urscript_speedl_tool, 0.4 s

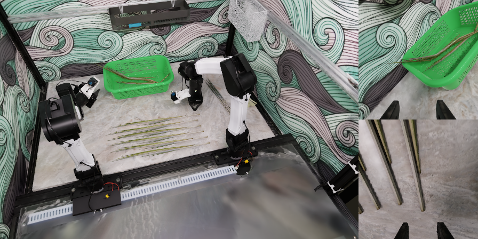R 77 862 839, 2 100 0, -8 0 100, 32. L -398 753 850, 26 20 94, 77 55 -33, 41. Camera 929, 0 75 66, 100 0 0

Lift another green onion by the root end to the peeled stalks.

speedl(in_tool([0.010, 0.002, 0.032, 0.00, 0.00, -0.18]), a=5) # right
rq_move(166) # right
speedl(in_tool([0.001, 0.000, 0.002, 0.00, 0.01, 0.00]), a=5) # left
rq_move(138) # left
